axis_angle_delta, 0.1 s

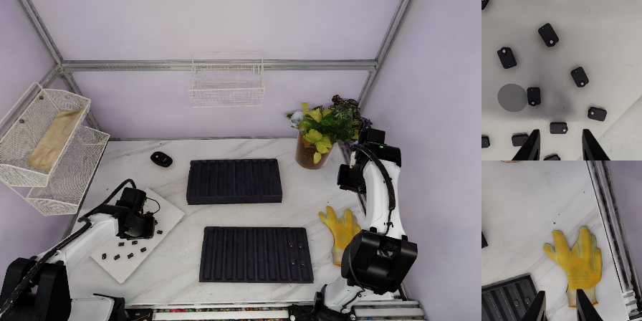R 331 -410 213, 28 -9 -96, -30 -95 0, 27. L 263 264 51, 25 0 -97, 5 -100 1, 34. Camera -121 -55 905, 63 -2 -77, -2 -100 0

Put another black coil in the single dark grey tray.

right position: 0.0 0.0 0.0; gripper: 2.7
left position: -0.1 0.2 0.0; rotation: -0.41 -0.87 0.28 0.6; gripper: 3.4
